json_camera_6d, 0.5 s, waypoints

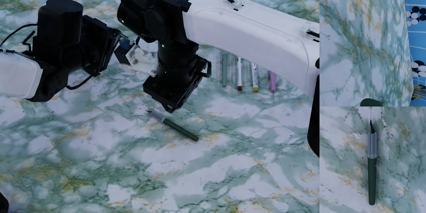R 26 -10 706, 1 50 87, 55 -73 42, 29. L -93 -144 791, 45 -39 80, 32 -77 -55, 16. Camera 707, 0 -50 -87
{"right": {"position": [0.026, -0.010, 0.706], "rotation": [-0.838, -0.470, 0.278, 0.546, -0.727, 0.416], "gripper": 0.029}, "left": {"position": [-0.093, -0.144, 0.791], "rotation": [-0.837, -0.500, 0.223, 0.315, -0.773, -0.551], "gripper": 0.016}}

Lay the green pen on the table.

{"right": {"position": [0.025, 0.020, 0.760], "rotation": [-0.838, -0.474, 0.271, 0.546, -0.727, 0.416], "gripper": 0.031}, "left": {"position": [-0.094, -0.143, 0.791], "rotation": [-0.836, -0.500, 0.224, 0.316, -0.774, -0.548], "gripper": 0.000}}
